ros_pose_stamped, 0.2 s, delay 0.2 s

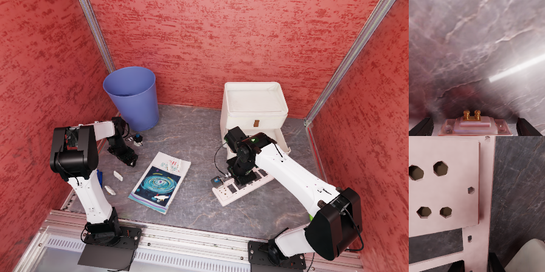R 217 -137 160, 6 8 -100, 83 55 9, 20. L 329 374 16, -2 0 -100, -48 -88 1, 79. Camera -114 -32 821, 62 4 -78, 10 -99 2
right_pose: {position: {x: 0.2170, y: -0.1372, z: 0.1598}, orientation: {x: 0.473, y: 0.880, z: 0.049, w: 0.005}}
right_gripper: {position: 0.0197}
left_pose: {position: {x: 0.3288, y: 0.3738, z: 0.0160}, orientation: {x: 0.969, y: -0.247, z: -0.008, w: 0.003}}
left_gripper: {position: 0.0789}

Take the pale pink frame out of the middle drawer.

right_pose: {position: {x: 0.1761, y: -0.1258, z: 0.1411}, orientation: {x: 0.396, y: 0.918, z: 0.019, w: 0.001}}
right_gripper: {position: 0.0093}
left_pose: {position: {x: 0.3288, y: 0.3739, z: 0.0160}, orientation: {x: 0.969, y: -0.247, z: -0.009, w: 0.004}}
left_gripper: {position: 0.0787}
